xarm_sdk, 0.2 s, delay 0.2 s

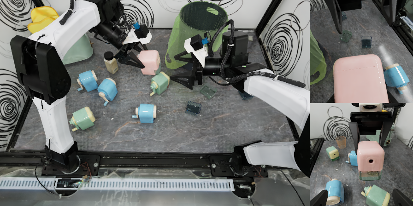R 278 -71 227, 19 95 -26, 98 -21 -4, 92. L 323 41 216, -25 -74 -62, -94 34 -3, 56. Camera -129 -1 703, 49 0 -87, 1 -100 0
right.set_servo_cartesian([277.6, -71.3, 227.2, -171.9, -75.0, 70.2])
right.set_gripper_position(844)
left.set_servo_cartesian([323.4, 40.7, 215.8, -177.1, -51.6, -112.1])
left.set_gripper_position(519)

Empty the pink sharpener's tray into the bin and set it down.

right.set_servo_cartesian([286.4, -70.6, 230.8, -177.4, -74.9, 73.5])
right.set_gripper_position(850)
left.set_servo_cartesian([312.5, 35.8, 237.3, -176.2, -55.7, -113.9])
left.set_gripper_position(371)
